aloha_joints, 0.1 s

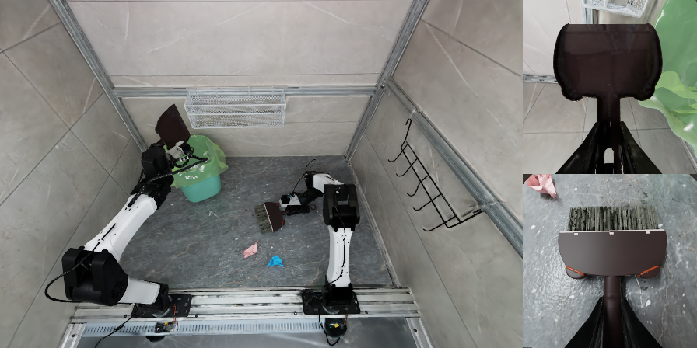R joints 2 131 91 -61 -39 -106, 382 -193 14, -15 62 -77, 97 24 0, 22. L joints -8 83 69 5 -36 78, 459 337 359, 88 46 -12, -5 -17 -98, 29. Camera -121 -51 902, 64 -1 -77, -1 -100 0
[-0.143, 1.445, 1.210, 0.091, -0.622, 1.353, 0.30, 0.027, 2.280, 1.596, -1.070, -0.673, -1.855, 0.23]

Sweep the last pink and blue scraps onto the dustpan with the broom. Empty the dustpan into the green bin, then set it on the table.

[0.016, 1.439, 1.414, -0.228, -0.282, 1.258, 0.00, 0.027, 2.203, 1.578, -1.110, -0.650, -1.836, 0.00]
